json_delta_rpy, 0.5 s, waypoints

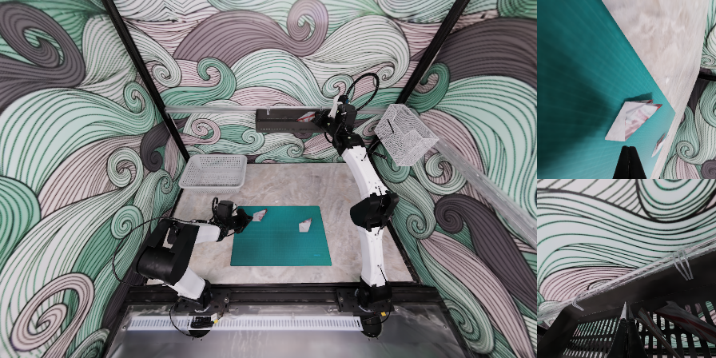R 659 -164 413, 96 29 -7, 20 -79 -58, 1. L 329 145 40, 49 -60 -63, 41 -48 78, 0. Camera -58 59 800, 65 0 -76, 0 -100 0

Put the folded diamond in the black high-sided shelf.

{"right": {"position": {"x": 0.4, "y": 0.5, "z": -1.4}, "rotation": {"roll": 0.5, "pitch": 0.4, "yaw": 0.0}, "grip": 0.18}, "left": {"position": {"x": -0.2, "y": -0.1, "z": 0.0}, "rotation": {"roll": -0.1, "pitch": 0.0, "yaw": -0.1}}}
